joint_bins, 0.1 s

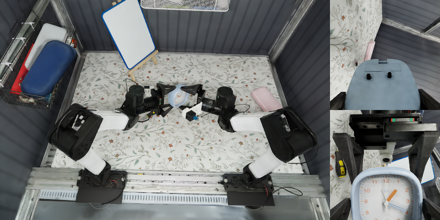R joints 26 92 33 48 -39 -78, 314 -26 167, 40 91 -15, 37 -1 93, 91. L joints -30 90 33 43 30 -99, 320 20 163, 48 -86 -20, 35 -3 94, 93. Camera -169 45 885, 51 0 -86, 3 -100 1

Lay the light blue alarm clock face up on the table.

128 127 128 127 127 128 225 131 121 123 125 132 129 255
